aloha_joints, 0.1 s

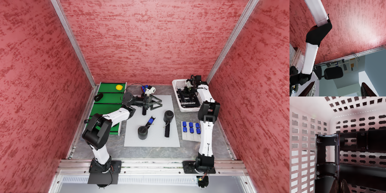R joints -7 148 138 -57 -25 0, 588 -303 69, 41 37 -83, 7 -92 -38, 2. L joints -28 101 62 66 70 -103, 287 -36 327, -19 -97 15, -18 18 97, 56. Camera -119 57 893, 63 0 -78, 0 -100 1
[-0.497, 1.767, 1.079, 1.147, 1.226, -1.792, 0.62, -0.123, 2.574, 2.407, -0.998, -0.441, -0.008, 0.02]

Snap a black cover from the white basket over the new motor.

[-0.497, 1.767, 1.079, 1.147, 1.226, -1.792, 0.62, -0.123, 2.544, 2.398, -0.996, -0.444, -0.007, 0.00]
